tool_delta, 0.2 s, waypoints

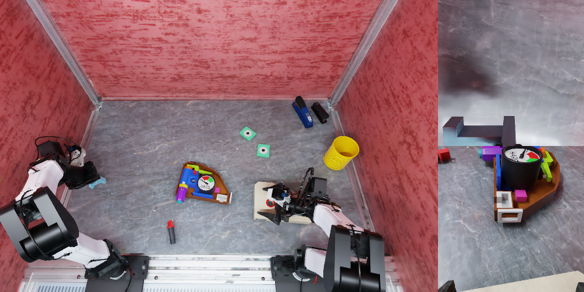R 152 844 288, -87 40 30, 28 -10 95, 80. L -463 844 382, 15 93 33, 91 -26 33, 10. Camera 924, -1 85 52, 100 1 0

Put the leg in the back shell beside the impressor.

R500500500500500500499 L484517474498495528490
